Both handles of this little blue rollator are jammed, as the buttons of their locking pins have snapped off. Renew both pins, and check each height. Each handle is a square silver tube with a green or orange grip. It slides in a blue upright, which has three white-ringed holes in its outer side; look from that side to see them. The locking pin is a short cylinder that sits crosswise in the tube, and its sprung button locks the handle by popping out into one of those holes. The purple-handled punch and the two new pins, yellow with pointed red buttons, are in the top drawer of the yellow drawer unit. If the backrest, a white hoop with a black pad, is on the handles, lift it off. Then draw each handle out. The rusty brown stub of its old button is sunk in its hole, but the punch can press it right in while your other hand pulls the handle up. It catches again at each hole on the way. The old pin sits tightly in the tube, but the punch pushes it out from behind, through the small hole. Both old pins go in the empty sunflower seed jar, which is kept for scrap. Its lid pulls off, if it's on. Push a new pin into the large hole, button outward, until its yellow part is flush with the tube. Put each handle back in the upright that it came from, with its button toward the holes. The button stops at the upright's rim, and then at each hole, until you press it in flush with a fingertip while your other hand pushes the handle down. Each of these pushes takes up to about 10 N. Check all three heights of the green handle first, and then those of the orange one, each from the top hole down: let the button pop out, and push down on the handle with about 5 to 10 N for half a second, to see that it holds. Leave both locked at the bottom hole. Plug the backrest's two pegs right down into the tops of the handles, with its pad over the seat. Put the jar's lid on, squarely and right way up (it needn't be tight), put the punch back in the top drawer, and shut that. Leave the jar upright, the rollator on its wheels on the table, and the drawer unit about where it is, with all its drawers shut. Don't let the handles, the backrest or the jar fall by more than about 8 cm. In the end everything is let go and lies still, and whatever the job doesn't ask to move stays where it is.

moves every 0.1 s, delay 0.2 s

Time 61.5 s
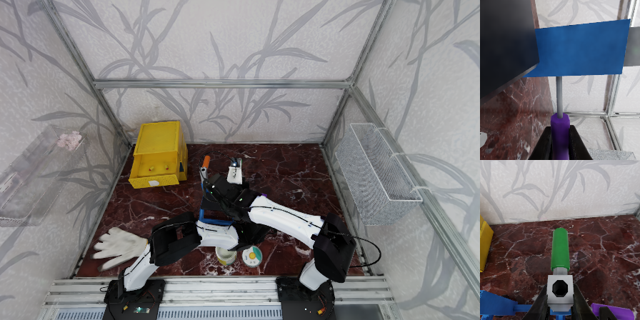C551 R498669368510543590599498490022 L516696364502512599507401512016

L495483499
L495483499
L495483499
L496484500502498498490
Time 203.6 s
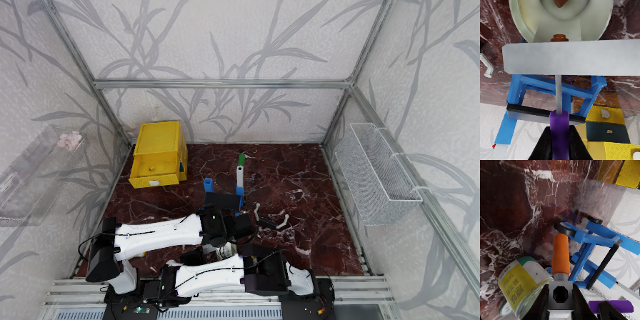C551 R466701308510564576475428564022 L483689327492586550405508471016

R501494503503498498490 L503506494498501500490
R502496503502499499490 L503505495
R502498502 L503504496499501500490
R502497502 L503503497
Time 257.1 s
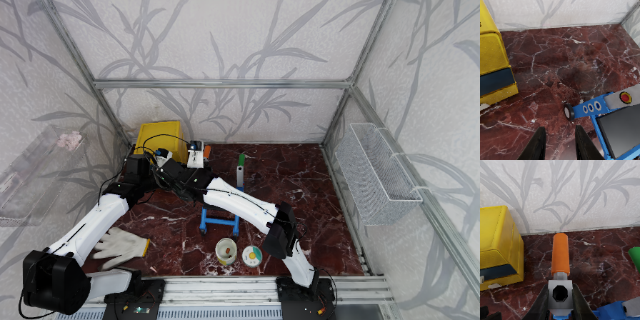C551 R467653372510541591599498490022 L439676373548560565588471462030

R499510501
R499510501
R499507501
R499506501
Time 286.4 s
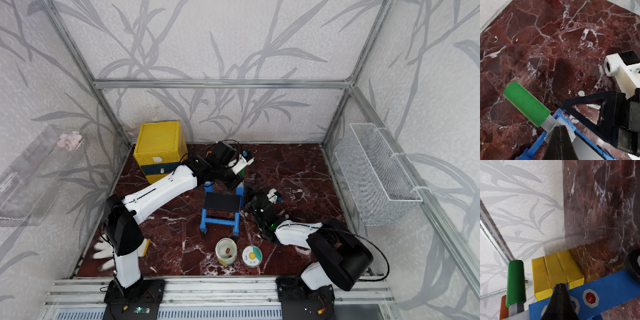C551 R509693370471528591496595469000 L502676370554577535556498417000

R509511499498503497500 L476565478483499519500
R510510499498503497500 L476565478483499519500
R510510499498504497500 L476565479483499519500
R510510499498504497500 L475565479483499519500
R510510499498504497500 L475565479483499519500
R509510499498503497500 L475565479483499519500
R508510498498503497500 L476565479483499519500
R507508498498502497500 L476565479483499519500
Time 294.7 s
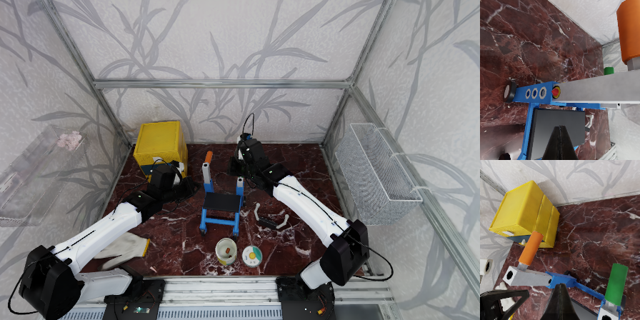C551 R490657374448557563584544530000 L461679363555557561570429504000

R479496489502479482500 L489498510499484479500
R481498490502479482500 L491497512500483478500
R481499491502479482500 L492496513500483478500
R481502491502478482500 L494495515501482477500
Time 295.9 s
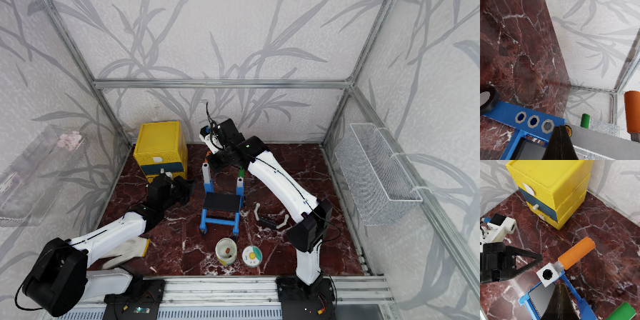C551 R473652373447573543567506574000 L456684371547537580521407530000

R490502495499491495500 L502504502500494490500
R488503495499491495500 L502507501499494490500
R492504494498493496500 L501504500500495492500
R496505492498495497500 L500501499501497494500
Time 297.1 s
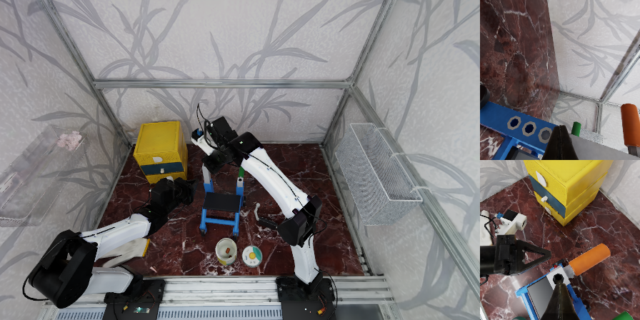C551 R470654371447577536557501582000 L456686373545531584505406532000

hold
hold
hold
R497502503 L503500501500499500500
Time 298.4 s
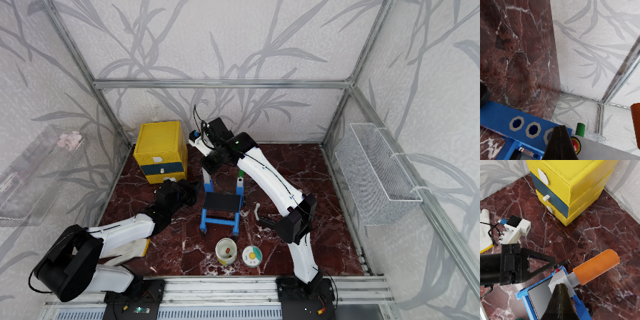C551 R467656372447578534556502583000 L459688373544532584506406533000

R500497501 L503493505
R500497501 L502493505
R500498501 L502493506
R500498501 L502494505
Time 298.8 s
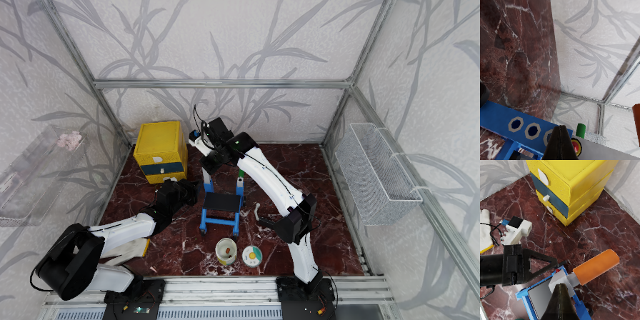C551 R467656372447578534556502583000 L460688374544532584505406533000

L501498503
hold
L499502500
L499502500
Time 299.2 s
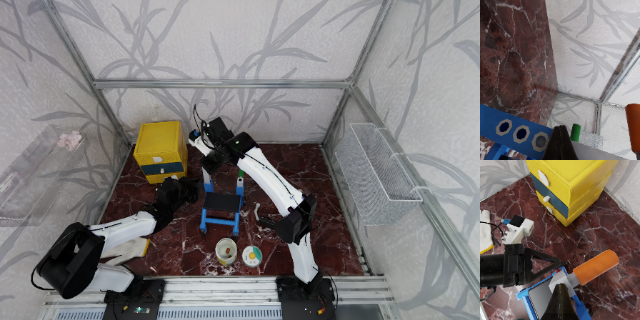C551 R467656372447578535557502582000 L460686375544530585504405531000

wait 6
L502500500
L503500500
L505500500
L506499499
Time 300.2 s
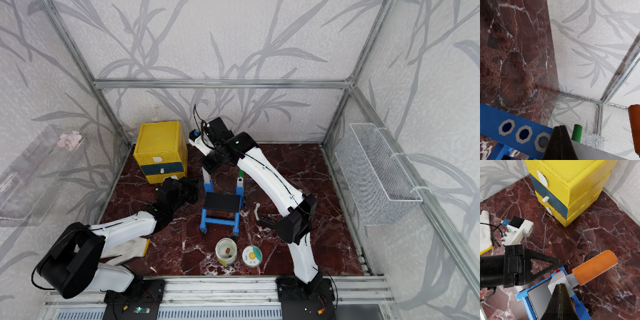C551 R467655372447577535557501582000 L460687375544531584505405532000

R501499500 L507498499
L507498499
L508498499
L509497499
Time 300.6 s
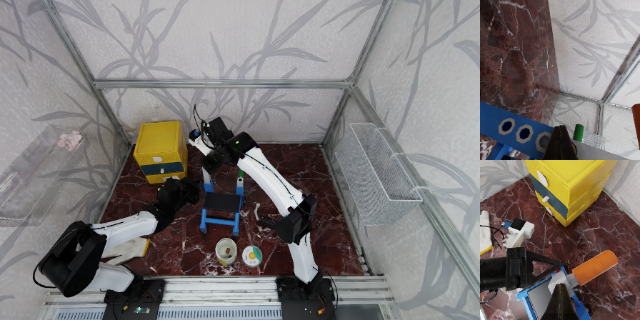C551 R467655372447577535557501582000 L462687375543532584505406533000

R500499500 L510495498502502498500
L512494496502504498500
R499501501501500500500 L512494496502505497500
R499505501 L512494495502506497500
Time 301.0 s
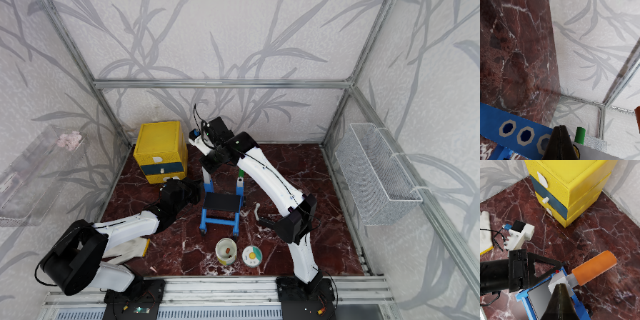C551 R467655373447577536557501582000 L462688375541532585505406533000

R500509501 L512494495502506497500
R500513500 L512494495502505497500
R502515498499500498500 L512494495502505497500
R503510497499500498500 L512494496502505497500
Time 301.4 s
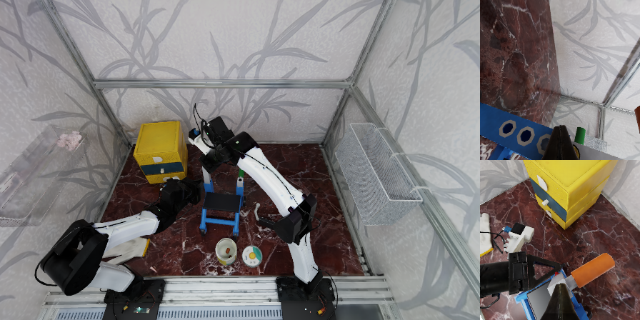C551 R467656373447577536557501582000 L462688375541532585505406533000

R504510497 L512494496502505498500
R503514497498500497500 L511494496502505498500
R502516498499500498500 L509495496501505498500
R501519499499500499500 L508496496501505499500
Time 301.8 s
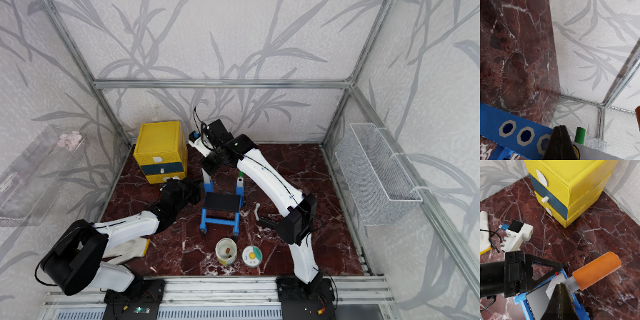C551 R467657373447577536557501582000 L462688375541532585505406533000

R501522498 L495495498501504499500
R502525498498500498500 L483493500501503499500
R506535494494500494500 L482493501501503499500
R509546491490500490500 L481493501502500500500
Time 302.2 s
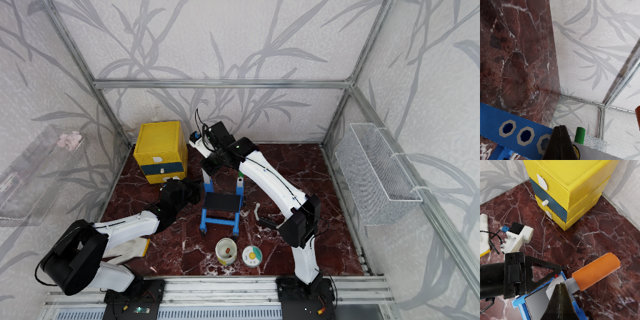C551 R466657373444574538557500582000 L462688375542532585505406533000

R513559487485501485500 L482494502502497501500
R517573483481501481500 L483496502502496501500
R517572483481501481500 L483498502502495502500
R516570484481500482500 L483501502501495502500
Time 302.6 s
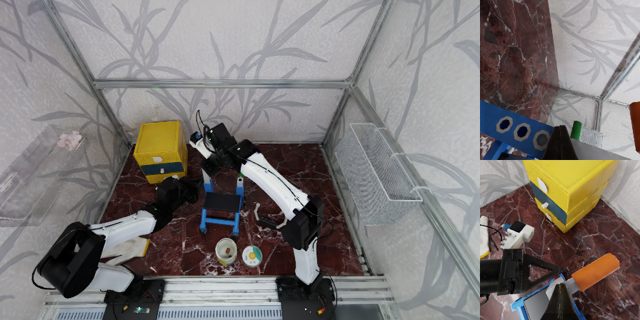C551 R466657373443572539557500582000 L461686375547531583504406533000

R516570484481500481500 L483502502500495503500
R516570484481500481500 L483502502500495503500
R516570484481500481500 L484503502500495503500
R516570484481500481500 L488506501499496503500
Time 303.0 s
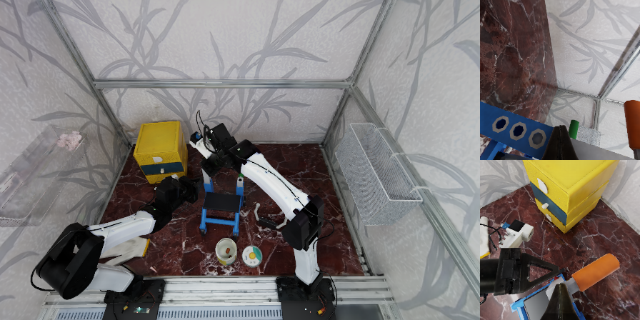C551 R466657373443572539557500582000 L461685375548529583503405531000

R516570484481500481500 L493508500498497502500
R516570484481500481500 L496506501498498502500
R516570484481500481500 L497504501
R516570484481500481500 L498503501
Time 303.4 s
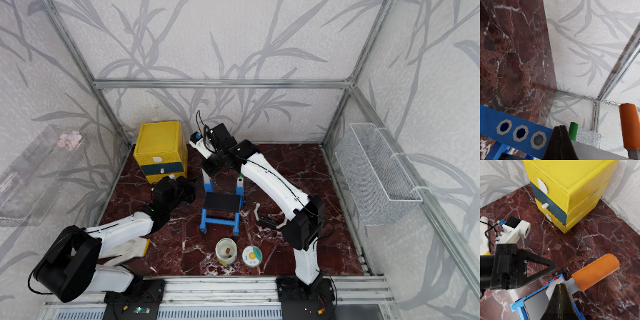C551 R466657373443572539557500582000 L458685375546529584504405531000

R516570484481500481500
R516570484481500481500
R516570484481500481500
R500500500500500500500 L500500500
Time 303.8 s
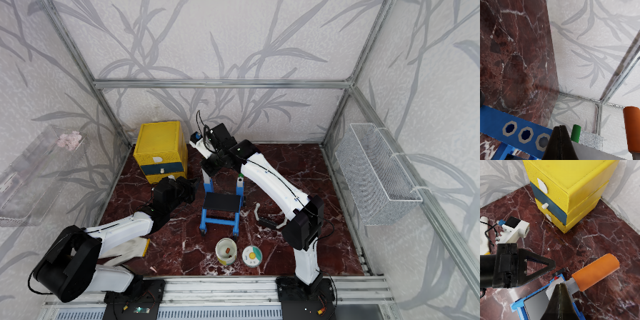C551 R466657373443572539557500582000 L458686375544531584505405532000

hold
R501504499
R501504499
R505504495495500494500 L502499501
R508503492491500491500 L504498501
R510503490490500489500 L505496502501499499500
R510509490491500490500 L505496502
R508513491493500493500 L507496502
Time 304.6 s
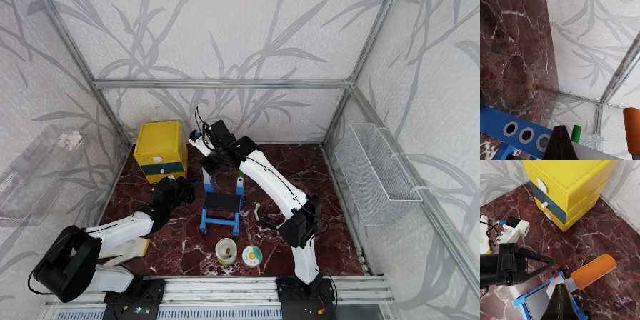C551 R467655373445574538557500582000 L457686375544531584505405532000

R503513495495500496500 L509495502
R499508500498500498500 L511494502
R496504503500500500500 L513493502501502497500
R496504503 L511495502501502497500
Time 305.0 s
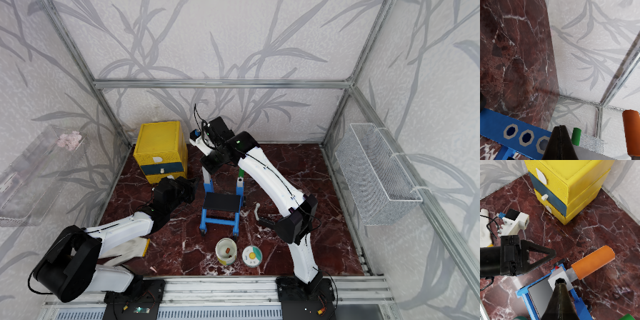C551 R469655372449578535558501582000 L457686375542531585505405532000

R497503502 L510497502
R497503502 L509496502
R497503502 L509495501501502498500
R497503502 L509494501501502498500
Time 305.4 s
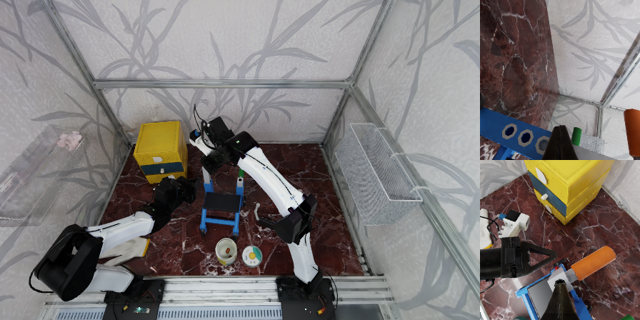C551 R468655372449578535558501582000 L458686375542531585505405532000

R497503502 L509494501501502498500
R497503502 L509494501501502498500
R497503501 L508495501
R498503501 L505496501
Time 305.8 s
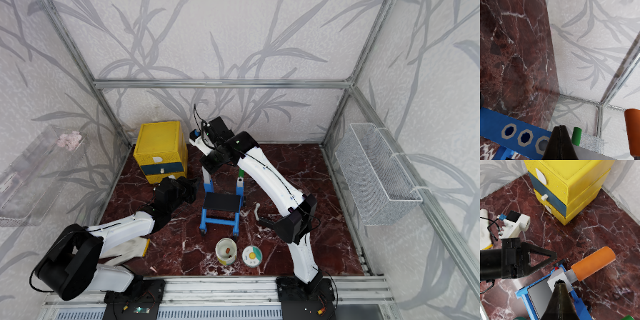C551 R468655372449578535558501582000 L458686375542531585505405532000

R499502500 L503497501
L502498500
hold
R500502499
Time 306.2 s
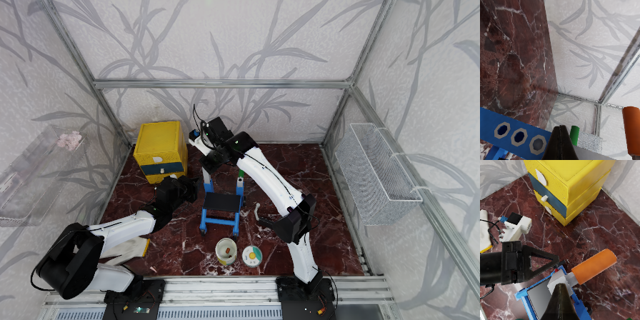C551 R467655372448578535558501582000 L460685376543530585504405531000

R501502499
R501502499
R501502499
hold
hold
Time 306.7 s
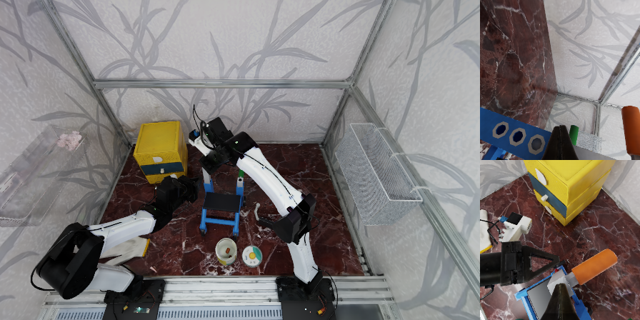C551 R467656372449578535558501582000 L460685376544530585504405531000

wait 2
L503500499500499500500
L507500498
L508501498
L505501500
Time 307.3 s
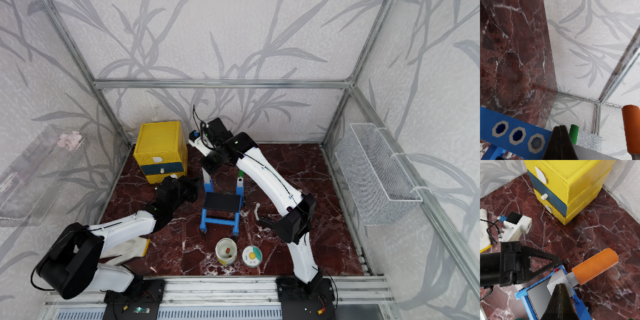C551 R468656372449578535558501582000 L461685375544530585504405531000

L506500500
L508500499
L509499499
L510498498
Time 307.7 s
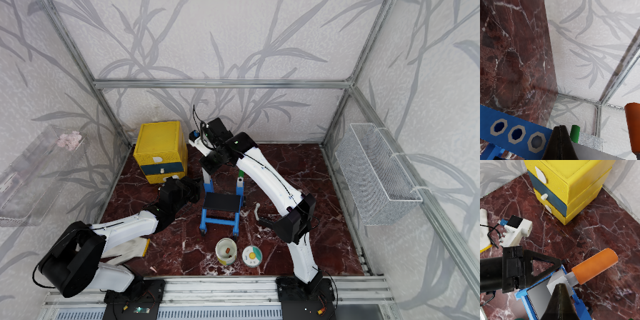C551 R468656372449579535558501582000 L462685375542530586504405531000

R500498500 L513498496500504498500
R499498501 L516498494500507498500
R499499501501499501500 L516498493500508498500
R499499502 L516497492500508497500
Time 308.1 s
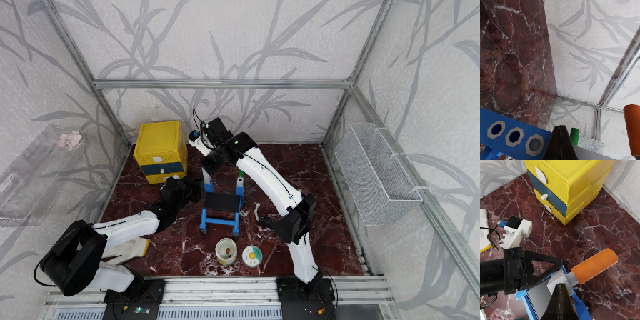C551 R468656372449579535558501582000 L462685376539530587504405531000

R499503501 L516498493500508497500
R500503501 L515498493500508498500
R501506499500500500500 L515498493500508498500
R504508497499500499500 L515498493500508498500
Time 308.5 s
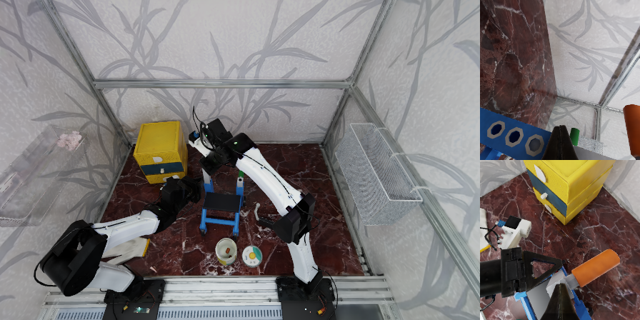C551 R467658373449578535557501582000 L462685376539530587504405531000

R504511497498500498500 L515498493500508498500
R504515497497500497500 L514498493500508498500
R503518499498500497500 L512499493500507498500
R502520499498500498500 L511500494500507499500
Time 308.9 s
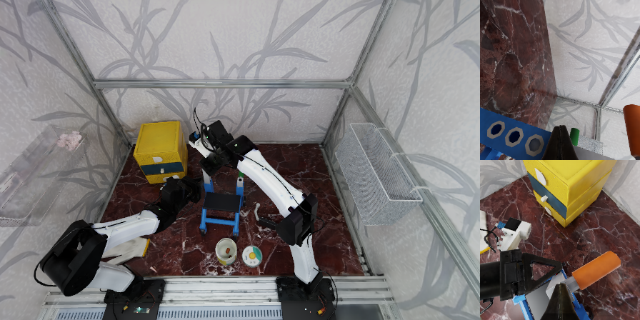C551 R467658373447577536557501582000 L462685376539530587504405531000

R502523499498500498500 L498499496499506499500
R502525498497500497500 L486498498499505499500
R506536495493500493500 L484498498500504499500
R511546491489500489500 L483498498
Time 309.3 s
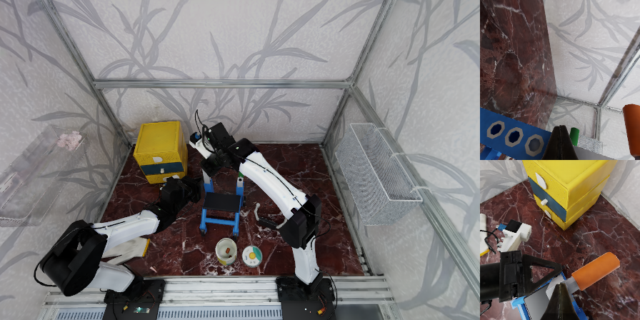C551 R467658373445574539557500582000 L462685376541530586503405531000

R515557487485500485500 L483502499
R517559486483501483500 L482506500500496503500
R517557487483501483500 L485507500499494503500
R518562486482501482500 L487507500499494503500
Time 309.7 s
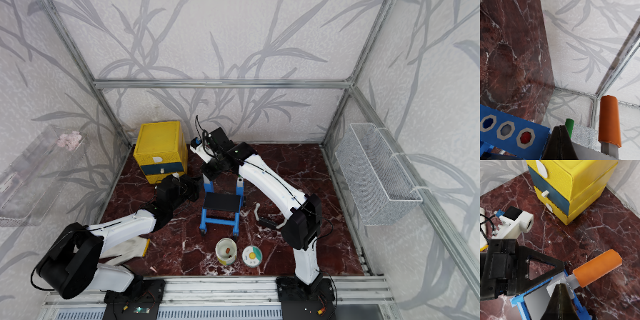C551 R467664372446576536557501582000 L463683375549528583502405530000

R517561487483501482500 L487506501500494503500
R518560487483501482500 L486505502500494503500
R519559486483501482500 L487508502501494503500
R519559486483501482500 L487512502501494502500
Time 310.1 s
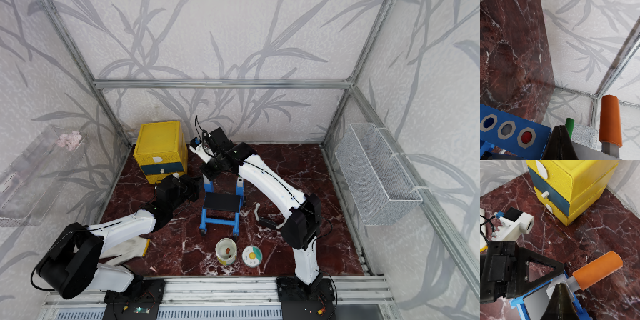C551 R466664372446576536557501582000 L463683375549528583502405530000

R518559486483501482500 L487517502501494502500
R518559487483501483500 L487524502499494503500
R514547491487501486500 L487527501498494504500
R510536494490501489500 L487526501498494504500
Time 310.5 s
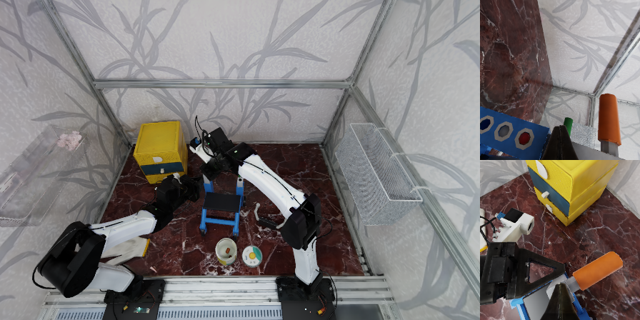C551 R466664372446576536557501582000 L463683375549525583501404528000

R510536494490501490500 L487524500497494504500
R508527496492501492500 L488525498496494505500
R508521496494500493500 L489525497495494506500
R507516497495500494500 L489526496494495506500
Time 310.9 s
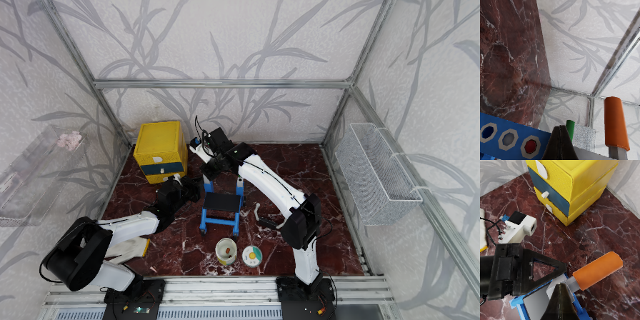C551 R466664372446576536557501582000 L463685376549522585500403526000

R506513498496500495500 L489526496493495506500
R506510498496500496500 L489526496493496506500
R506507498496500496500 L489526496493496506500
R505504499497500496500 L489526496493496506500
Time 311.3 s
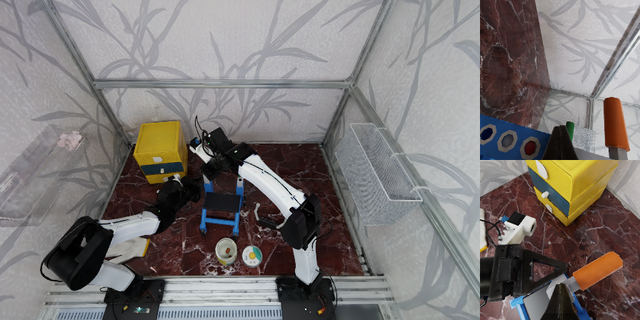C551 R466664372446576536557501582000 L463685377547522585500403525000

R505501499497501496500 L489526496493496506500
R504499501498501497500 L489526496493496506500
R502498502 L490525496493497505500
R501499503 L491525496493498505500
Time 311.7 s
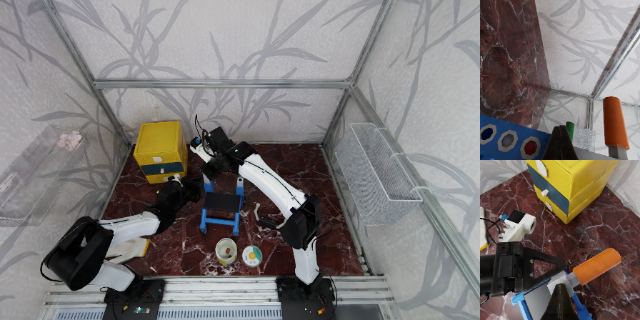C551 R467663371447577536557501582000 L463685376547521586500403524000

R501502503 L492523497493498505500
R501504502 L493523497493498505500
R501506502 L494523497493499505500
R501505503 L494522497493499505500
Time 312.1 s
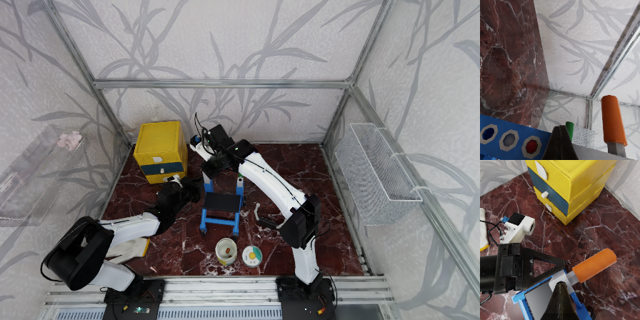C551 R467661372447577536557501582000 L463685376546520586499403523000

R500505503 L494522497493499505500
R501504503 L496522496493499505500
R501502501 L496522496493499505500
L495522496493499505500
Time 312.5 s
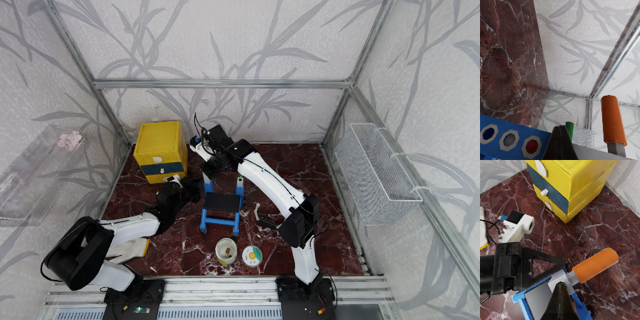C551 R467662372448578535557501582000 L463685376546520586499403523000

R500498501 L494522497493499505500
R500498501 L494522497493499505500
L495522497493499505500
L495522496493499505500
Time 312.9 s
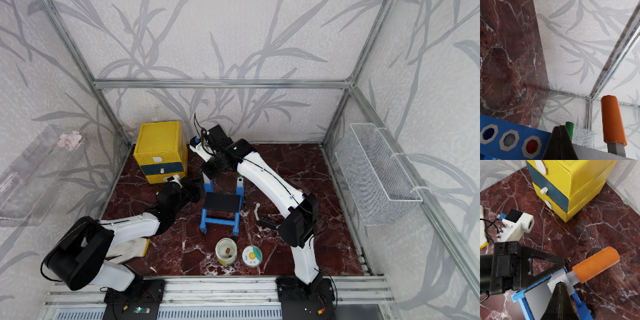C551 R467662372449579535557501582000 L463685376546520586499403523000

L495522496492499505500
R500500500 L500500500500500500500
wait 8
R499497500501500501500 L497503499497501502500
R497494501502499502500 L495504497495501503500
R498495501 L488503498492500505500
R499495501 L482502499489500507500
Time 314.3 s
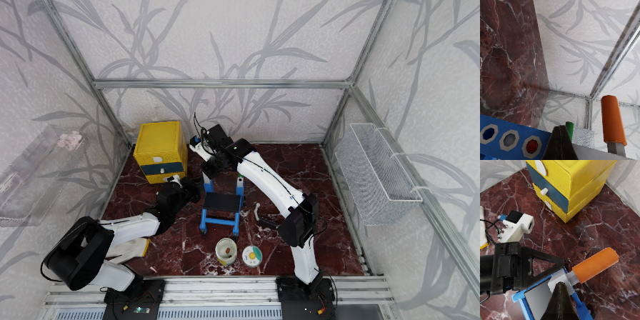C551 R467662372449579535557501582000 L462685376546521586499403524000

R498495501 L488475506501499500500
R498495501 L499446513513500493500
R498495501 L510440517520501490500
R498495501 L514444518521501488500
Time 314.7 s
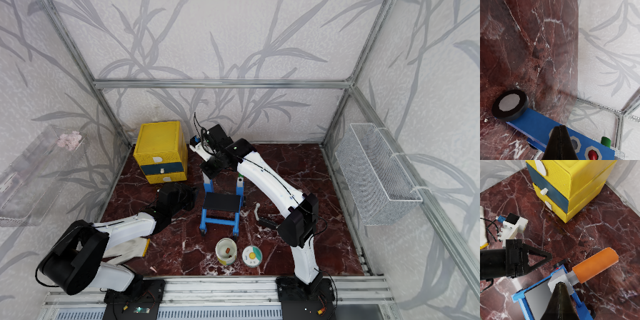C551 R467662372449579535557501582000 L455699372539546580511412546000

R498496500 L516449517521501488500
R499496500 L517454515520501489500
R500498499 L515458513518501490500
R500498498 L515457513518501490500
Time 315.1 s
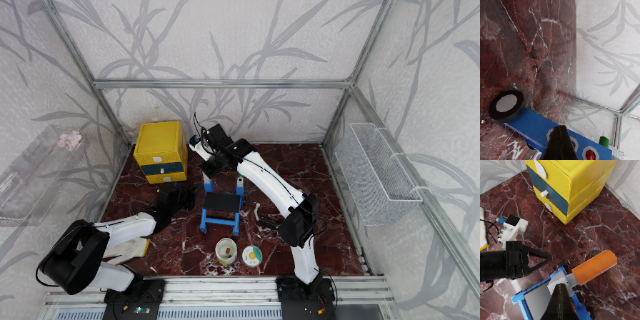C551 R467661372448578536557501582000 L455699372539545580511411544000

R501499498 L514454515518501489500
R501499498 L514455515517501489500
R501499498 L514455515517501490500
R501499498 L515456514517501490500
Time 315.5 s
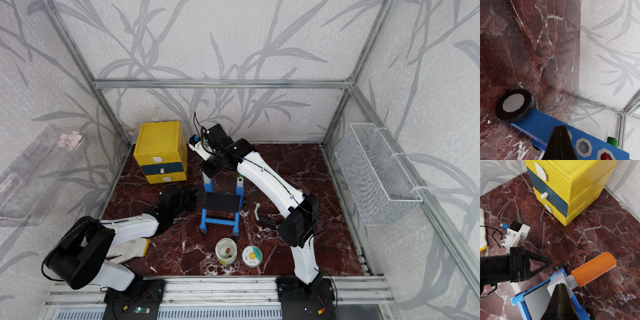C551 R467661373447577536557500582000 L457702371540545580512411545000

R501499498 L514454514517501489500
R501498498 L512453515517500489500
R501496499 L511450516517500489500
R501497499 L511449516517500489500
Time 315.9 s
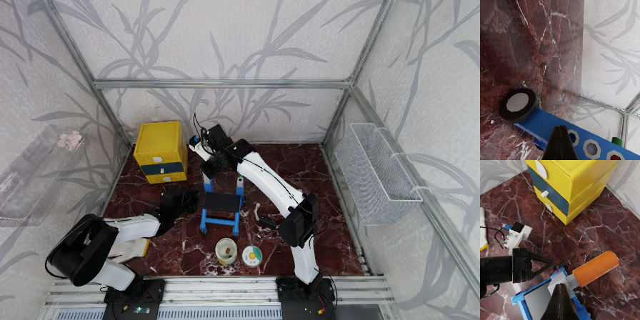C551 R467662372448578535557501582000 L457704371540546579512412545000

L512450516517500489500
L512450516517500489500
L511451515516500489500
L509455514515500490500
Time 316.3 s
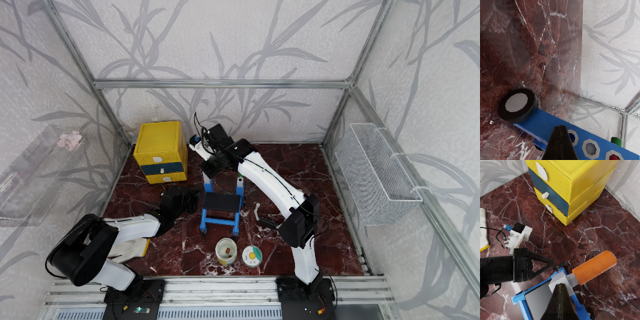C551 R467661372447577536557501582000 L458703371540545580512411544000

L507460512513500492500
L505469509511500494500
L504479506507500496500
L502490503504500498500
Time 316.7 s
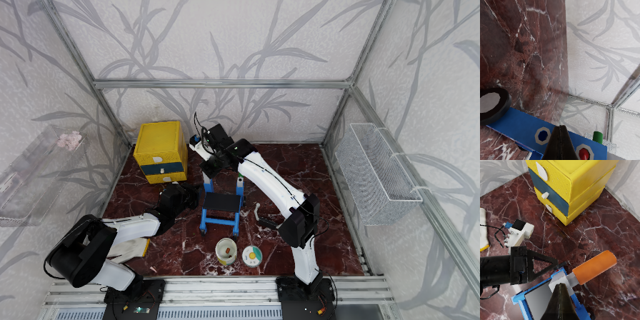C551 R467661372447577536557501582000 L460696374542535584506407536000

L501496501
hold
hold
hold
